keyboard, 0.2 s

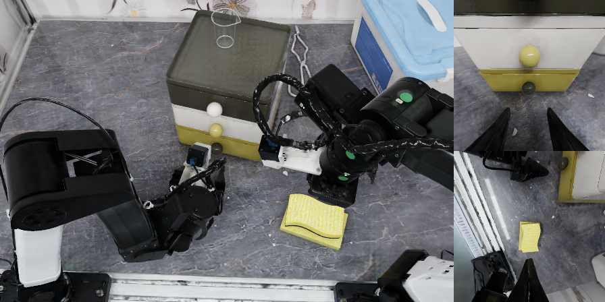R 139 590 293, -17 98 13, 28 -8 96, 0. L -48 727 400, 27 32 91, 96 1 -29, 56. Camera 773, -1 85 52, 100 1 0

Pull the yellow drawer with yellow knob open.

L> d8 f4 w22 x1
